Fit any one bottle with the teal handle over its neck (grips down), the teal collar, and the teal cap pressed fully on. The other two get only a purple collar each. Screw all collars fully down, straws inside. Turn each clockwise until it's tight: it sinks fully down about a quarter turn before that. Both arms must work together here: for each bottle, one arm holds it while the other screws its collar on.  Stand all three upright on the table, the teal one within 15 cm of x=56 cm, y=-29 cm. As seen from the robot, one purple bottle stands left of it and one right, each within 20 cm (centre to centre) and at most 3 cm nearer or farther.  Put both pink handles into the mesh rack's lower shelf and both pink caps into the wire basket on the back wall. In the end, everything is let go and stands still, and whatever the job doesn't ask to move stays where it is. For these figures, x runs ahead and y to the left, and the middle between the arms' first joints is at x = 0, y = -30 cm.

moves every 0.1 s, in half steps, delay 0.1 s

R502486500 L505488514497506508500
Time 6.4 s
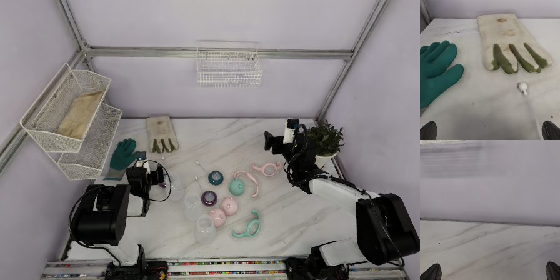C550 R572662404483517597598506517094 L440698383491539592600502509093

R502472498498498498500 L512476527495514514500
R506442498496498496500 L521452542492524525500
R506406496498496496500 L530432554493532533500
R509362493500494496500 L542426549491536537500
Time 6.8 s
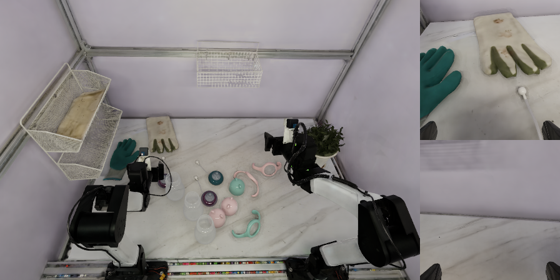C550 R571661403482522596598505517094 L441694387493541591600509504093

R515352489496494494500 L552434542485540539500
R517372485489492493500 L564448527481540542500
R513402481483492491500 L572452520479540542500
R509458481481494491500 L583462509481538542500
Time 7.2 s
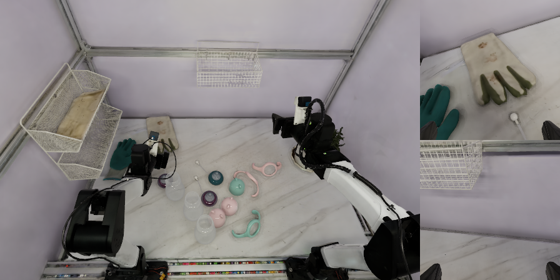C550 R574636403480519596598504519094 L448682396502544590595526486093

R503494484483494493500 L585468503483536541500
R501512488488496495500 L564480495487526533500
R501504492494498496500 L559484489489524533500
R504490496 L563486487491522533500
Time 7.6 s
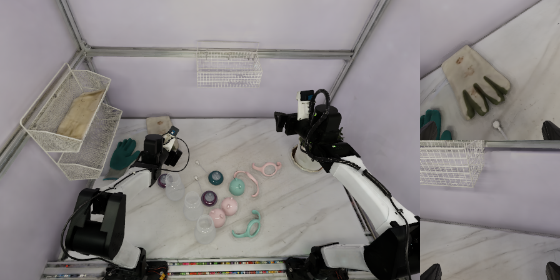C550 R574635402479528594598503521094 L463678397511552585585540465093

R504484498 L559482489494520529500
R502480498 L569482486494522529460
R502478498506500502500 L567488483494522531460
R500478498506500502500 L557492483496520528460
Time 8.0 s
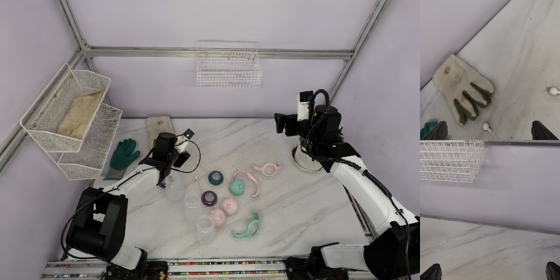C550 R574635401479529593598502521094 L474677394514557581573549453064

R500484498 L563498479494522531478
R500488500 L562504475495522533488
R500492500 L553502482496518528500
R500494502 L558506477494522531500
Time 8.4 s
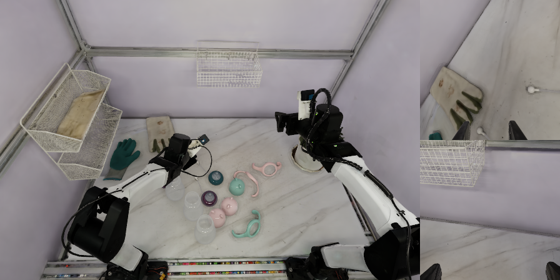C550 R574633401479528594598502521094 L486677390517561577559556442032

R500496502 L560510475495524535500
R500496502 L547506482496518528500
L554508478496522530500
L556510477495524535500
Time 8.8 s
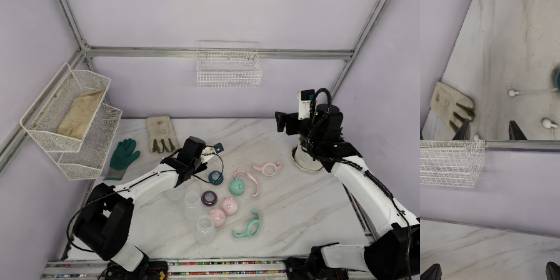C550 R574633401479528594598502521094 L496678385519565573543562434032

L543506485496518528500
L553506480496522530500
L554510478497526534500
L566512477497530540500
